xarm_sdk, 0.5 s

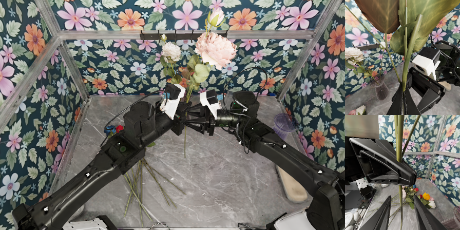R 303 17 359, 8 100 -4, 100 -8 -1, 44. L 303 16 420, 69 -72 -6, -72 -69 -2, 2. Camera -119 61 886, 63 0 -77, 0 -100 0
right.set_servo_cartesian([302.7, 17.3, 359.2, -171.9, -87.7, 77.3])
right.set_gripper_position(401)
left.set_servo_cartesian([303.0, 16.4, 419.8, -162.3, -86.6, -63.8])
left.set_gripper_position(22)

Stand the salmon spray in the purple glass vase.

right.set_servo_cartesian([302.5, 17.2, 359.3, -171.0, -87.7, 76.3])
right.set_gripper_position(185)
left.set_servo_cartesian([303.0, 16.4, 419.8, -162.2, -86.7, -63.8])
left.set_gripper_position(4)
